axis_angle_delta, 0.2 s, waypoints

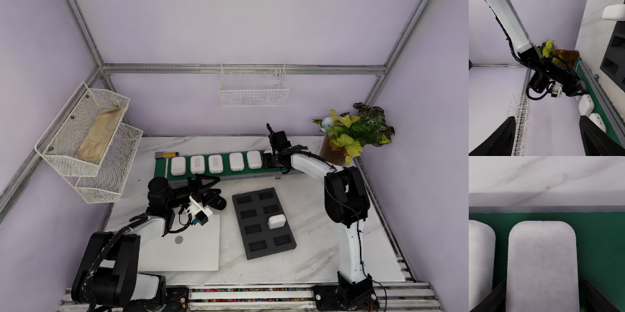R 522 -126 71, 55 4 -83, 9 -100 1, 71. L 297 114 227, 30 -95 -1, -1 0 -100, 64. Camera -119 70 887, 64 -2 -77, -2 -100 1

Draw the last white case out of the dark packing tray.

right position: -2.2 0.3 5.9; rotation: -0.05 0.38 0.92 7.2; gripper: 7.3
left position: 0.0 0.0 0.0; rotation: 0.09 0.49 -0.87 0.5; gripper: 6.5
